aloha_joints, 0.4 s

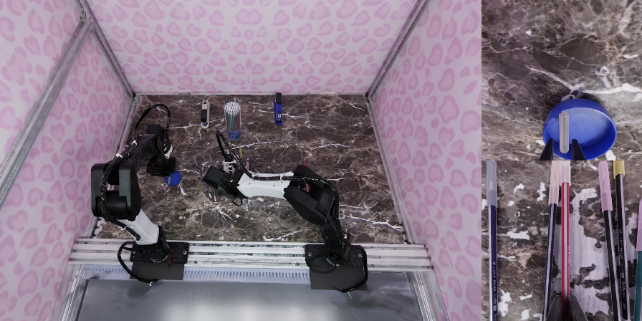R joints 64 118 78 -30 25 53, 261 66 25, 51 8 -85, 11 -99 -3, 6. L joints 3 95 59 -51 0 4, 291 318 38, 4 1 -100, -2 -100 -1, 15. Camera -163 -3 963, 49 3 -87, 2 -100 -2
[0.050, 1.663, 1.034, -0.882, 0.002, 0.063, 0.17, 1.116, 2.056, 1.369, -0.531, 0.437, 0.933, 0.06]

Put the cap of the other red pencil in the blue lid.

[0.050, 1.663, 1.034, -0.882, 0.002, 0.063, 0.15, 1.117, 1.977, 1.368, -0.536, 0.435, 0.934, 0.00]
